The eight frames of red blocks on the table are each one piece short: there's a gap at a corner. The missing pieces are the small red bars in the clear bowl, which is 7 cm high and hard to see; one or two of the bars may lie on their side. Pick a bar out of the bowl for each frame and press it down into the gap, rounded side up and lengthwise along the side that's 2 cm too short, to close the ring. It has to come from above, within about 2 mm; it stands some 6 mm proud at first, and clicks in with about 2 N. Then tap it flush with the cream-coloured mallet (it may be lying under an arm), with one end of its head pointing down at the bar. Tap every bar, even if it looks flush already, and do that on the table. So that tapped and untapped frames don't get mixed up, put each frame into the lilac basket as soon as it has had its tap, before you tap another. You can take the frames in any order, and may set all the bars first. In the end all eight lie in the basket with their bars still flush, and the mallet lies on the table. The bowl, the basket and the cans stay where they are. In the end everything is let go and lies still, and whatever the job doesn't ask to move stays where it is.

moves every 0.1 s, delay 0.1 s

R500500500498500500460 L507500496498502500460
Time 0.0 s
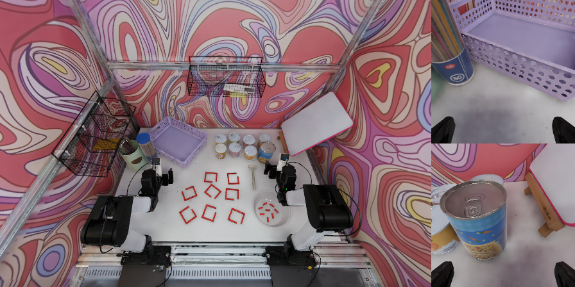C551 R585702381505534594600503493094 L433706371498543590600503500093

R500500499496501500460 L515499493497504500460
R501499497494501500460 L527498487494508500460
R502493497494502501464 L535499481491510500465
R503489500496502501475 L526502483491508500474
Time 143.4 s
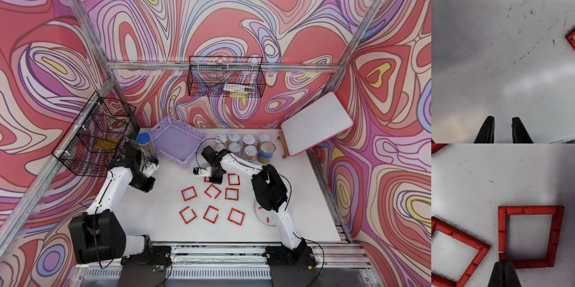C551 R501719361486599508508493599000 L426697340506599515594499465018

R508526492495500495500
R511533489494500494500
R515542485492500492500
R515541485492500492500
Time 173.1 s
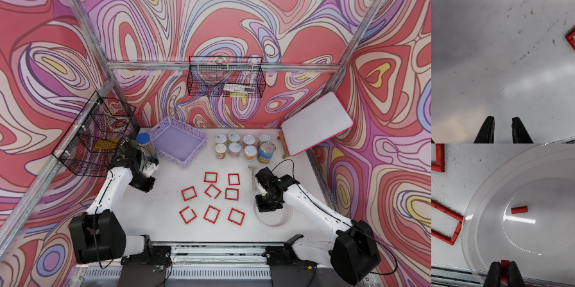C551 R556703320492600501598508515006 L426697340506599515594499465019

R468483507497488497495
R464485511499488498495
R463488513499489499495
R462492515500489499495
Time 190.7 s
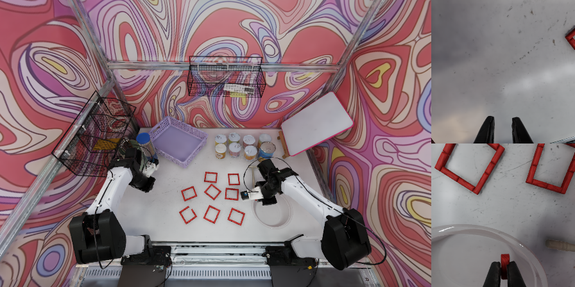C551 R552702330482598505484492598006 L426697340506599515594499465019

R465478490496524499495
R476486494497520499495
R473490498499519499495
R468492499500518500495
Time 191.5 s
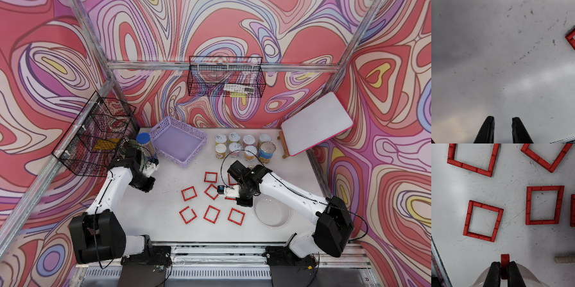C551 R530697325488599504514498599006 L426697340506599515594499465019

R456498505503516503495
R462497504503512504495
R463498506504514504495
R461500506504515504495
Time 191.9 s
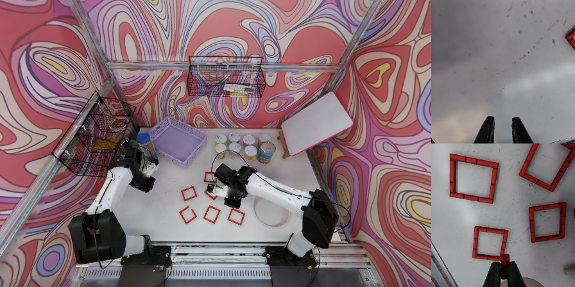C551 R520699325490599504526498597006 L426697340506599515594499465019

R452502505504515503495
R461501504503511504495
R462502505503512504495
R462503505503514504495
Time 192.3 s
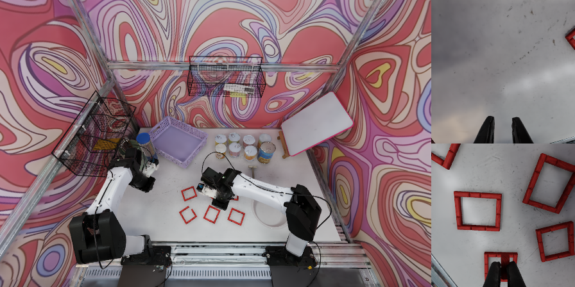C551 R508702325492599506536498593006 L426697340506599515594499465019

R454505505504515504495
R462504502504512503495
R463505502503513503495
R462505504503515503495
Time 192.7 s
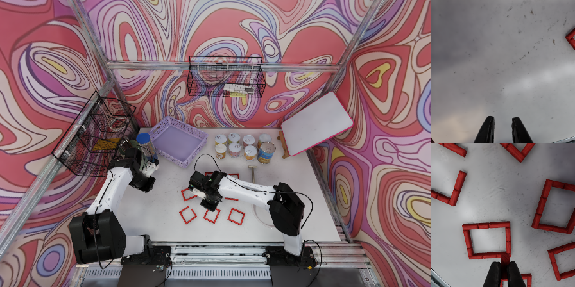C551 R498706325493599508547497588006 L426697340506599515594499465019

R456508504503516504495
R467507501503512503495
R472507500502513502495
R473504502503514502495
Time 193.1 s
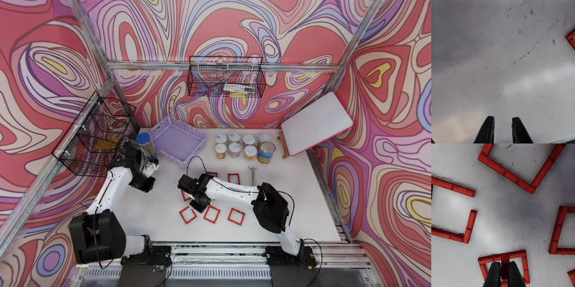C551 R487711325493599509558496582006 L426697340506599515594499465019

R471503504503514503495
R476505501503512502495
R482504499502510501495
R487500500502508501495
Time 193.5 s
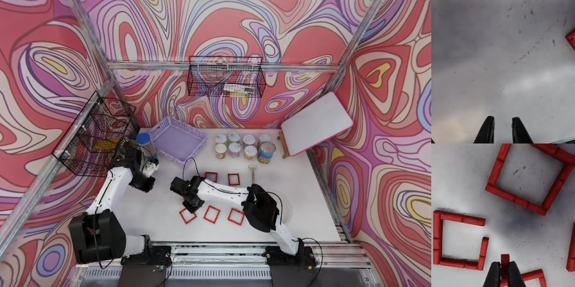C551 R479715326493599511567496574006 L426697340506599515594499465019

R489499501502508501495
R490498501503509501495
R489500501503510501495
R489501500502510501495
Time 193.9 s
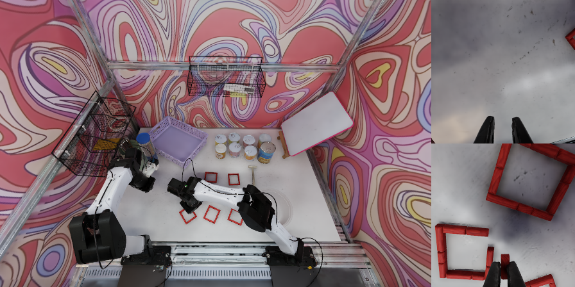C551 R477716326494599511573496568006 L426697340506599515594499465019

R489501499502510501495
R490500500502509500495
R492498500503506500495
R495497500503503500495
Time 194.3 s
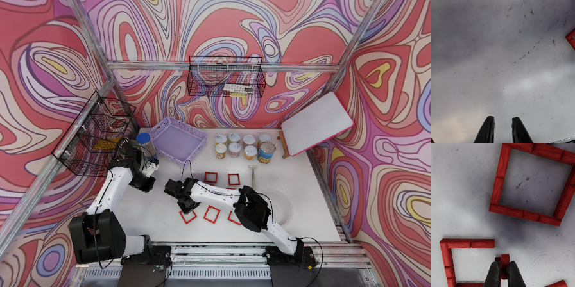C551 R474718326495599512579497561006 L426697340506599515594499465019

R497496500503502500495
R497495500
R497495500
R496495500
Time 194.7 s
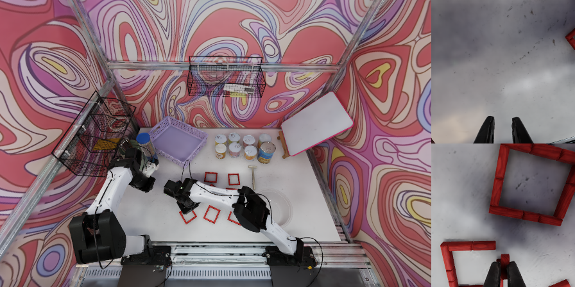C551 R474718326496599513580496559006 L426697340506599515594499465019

R496496500
R497496501
R499498501
hold
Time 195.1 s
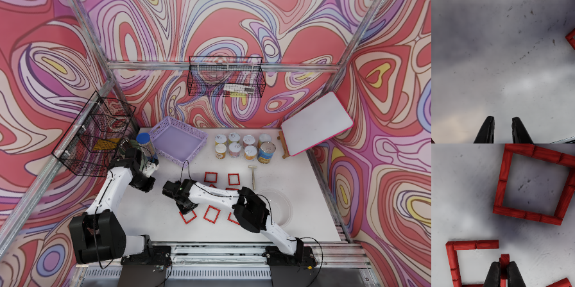C551 R473717326495599515580495559006 L426697340506599515594499465019

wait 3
R499502500
R498505500
R498506500
R498506500
R498505500
R498504500
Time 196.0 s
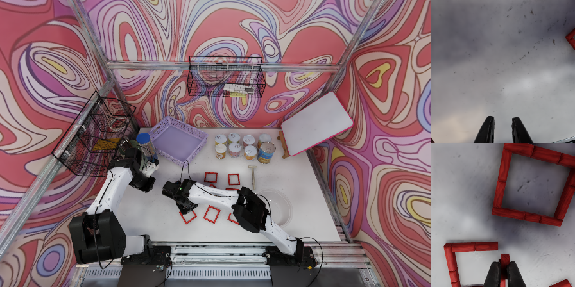C551 R473718326496599515580494559006 L426697340506599515594499465019

R499503500
R499503500
R499503500
R499503499
R499502500
hold
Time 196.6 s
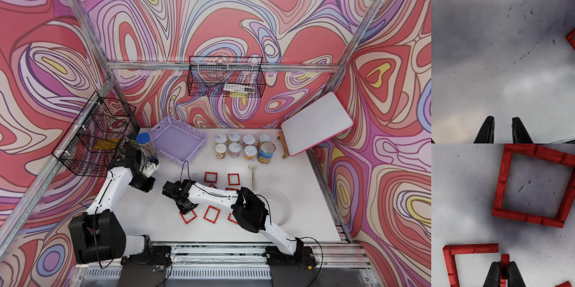C551 R473719326496599515580494559006 L426697340506599515594499465019

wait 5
R500501499
R498502500500499500495
R498503500
R499504500
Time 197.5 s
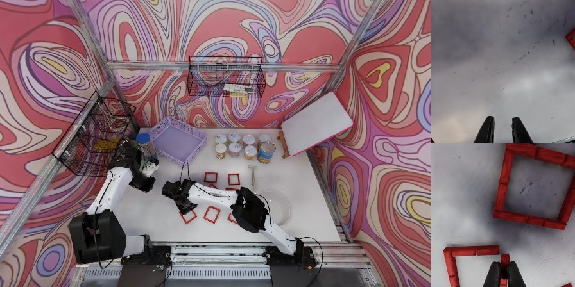C551 R472719326496599515580494559006 L426697340506599515594499465019

R499502500
R499502499
R501502499
R502502499
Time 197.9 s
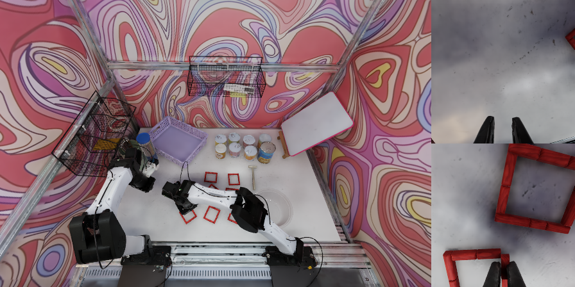C551 R472720326495599515580495559006 L426697340506599515594499465019

R502502499
R502502498
R502502498
R502502499
R501501499
hold
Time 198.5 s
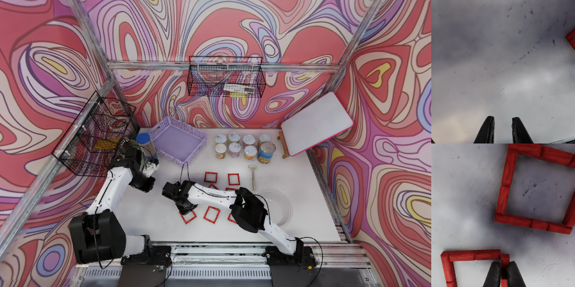C551 R472721326496599515580494559006 L426697340506599515594499465019

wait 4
R501494499500500500514
R501489499500500500511
R499486502500500500508
R496482506
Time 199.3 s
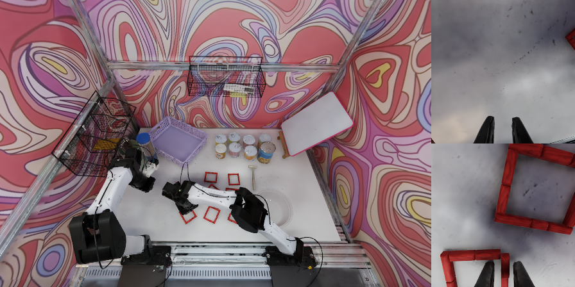C551 R472721326496599515580494559017 L426697340506599515594499465019

R494483506
R497490505
R502500503
R503502502
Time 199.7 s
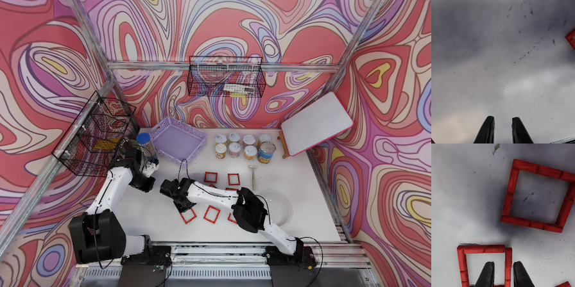C551 R470716327494599516580495560017 L426697340506599515594499465019

R502502502
R501503503499500499484
R500503503499500500484
R499504502
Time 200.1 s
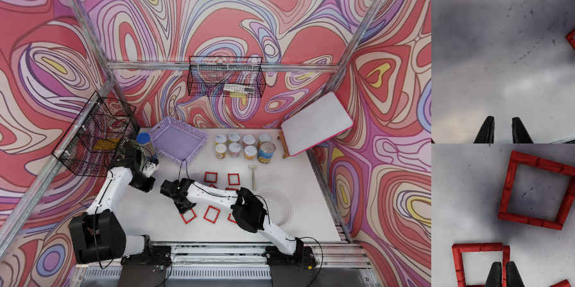C551 R471717326496599515580494560002 L426697340506599515594499465019

R499505501
R499508501
R499511501
R502516500499500499500
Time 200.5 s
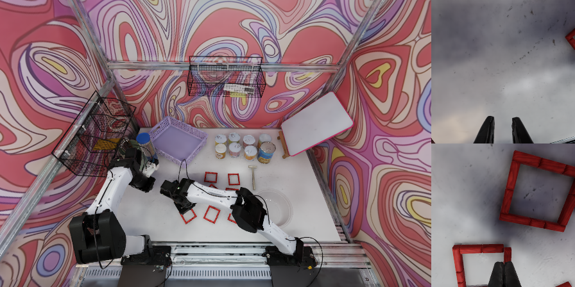C551 R471717326495599515580495560000 L426697340506599515594499465019

R503519499499500498500
R506523498498500496500
R508527496497500495500
R511534494495500493500
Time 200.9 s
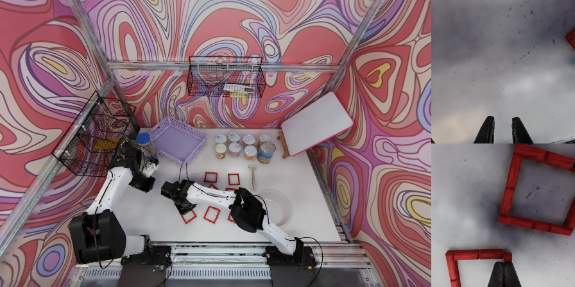C551 R471720326496599514579494560000 L426697340506599515594499465019

R515542491494500491500
R515541491494500491500
R515539492495500492500
R507516498498501497500
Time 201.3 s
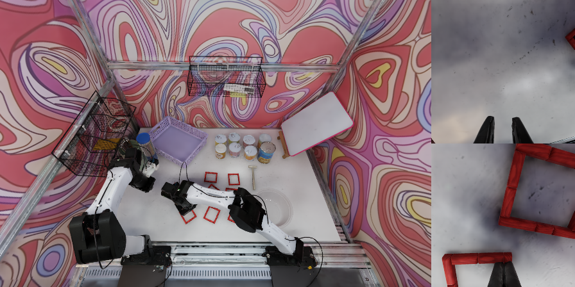C551 R471721326497599514579494561000 L426697340506599515594499465019

R499496503501501502500
R498497503
R499498502
R499498502
R499498502
R499498502
R499499502
R499499502
R499499502
R499488502501501501533
R499477502501501501533
R512462508501501501521
R525451514501502501500
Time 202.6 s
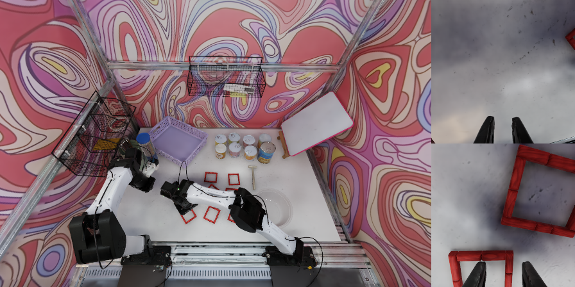C551 R470719326496599514579495561032 L426697340506599515594499465019

R538455519502506502500
R545457523503510504500
R545465522504512504500
R541475522504512505500
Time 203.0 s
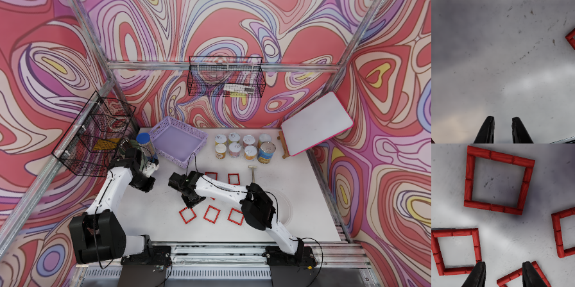C551 R482710331498599514583494556033 L426697340506599515594499465019

R538482523505512505500
R538485524506512506500
R537485526507512506500
R537484527507512507500
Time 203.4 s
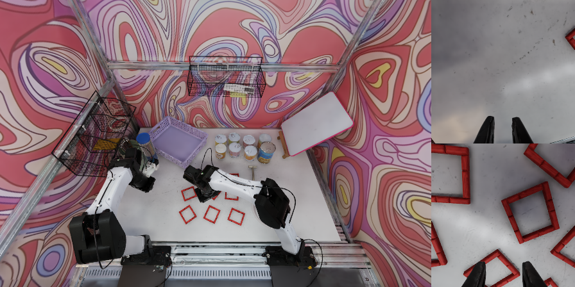C551 R496708336499599514588494547033 L426697340506599515594499465019

R536484527508512507500
R524486521507508506500
R524487520507507505500
R527489521507507505500
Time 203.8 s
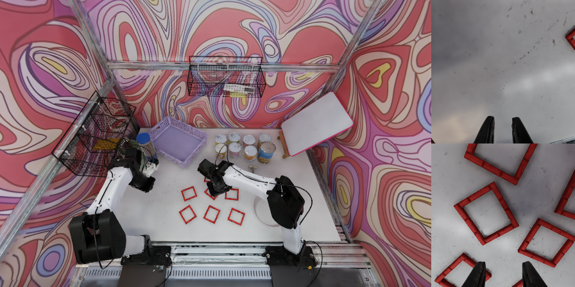C551 R508707342498599517593495537033 L426697340506599515594499465019

R536491523506509504500
R527489520506507504500
R526489521507507504500
R528491520507506504500
